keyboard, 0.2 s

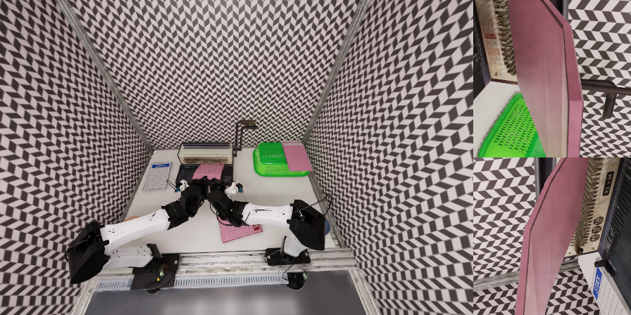R -109 665 411, -34 25 91, 3 97 -26, 29. L -156 657 431, 16 25 96, 1 -97 25, 2. Camera 883, 0 76 65, 100 0 0

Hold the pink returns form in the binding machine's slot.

R> d2 s1 L> a5 f3 s1 k1 x2
